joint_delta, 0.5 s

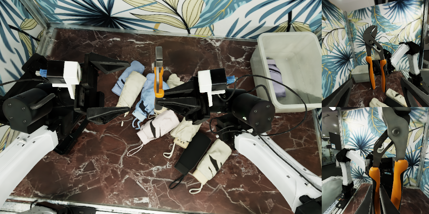R joints 26 102 64 77 -68 36, 306 14 362, -14 96 25, 99 15 1, 14. L joints -9 88 54 78 69 -36, 317 93 383, 10 -96 24, -99 -13 -8, 92. Camera 149 4 764, 32 3 -95, 9 -100 0

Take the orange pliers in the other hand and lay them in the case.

R500498501502504502486 L500500499496500499499
